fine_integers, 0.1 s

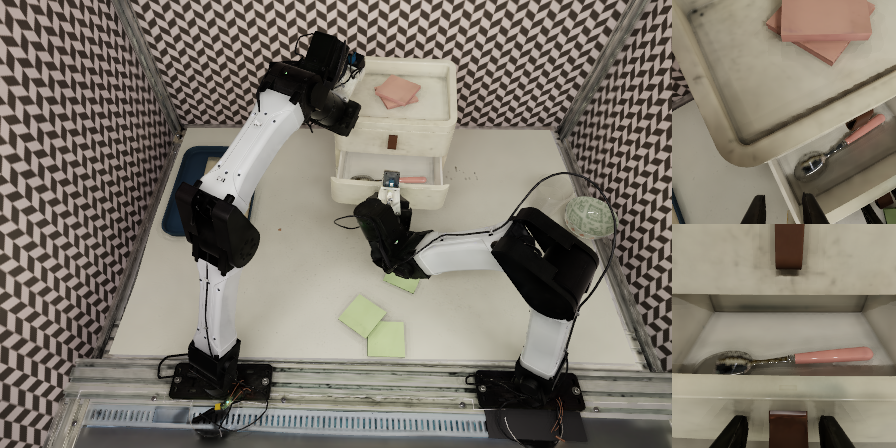R 378 -31 127, 95 -7 -30, -8 -100 -1, 44. L 464 64 280, 57 -30 -76, -50 -86 -4, 24. Camera -198 47 859, 57 4 -82, 3 -100 -2
37825,-3138,12732,24985,-1033,18345,4428,46353,6425,28006,27197,-7600,10127,2364

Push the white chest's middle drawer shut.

42247,-3440,12657,24913,-763,18337,4456,49816,7537,30377,27500,-4414,12023,2408
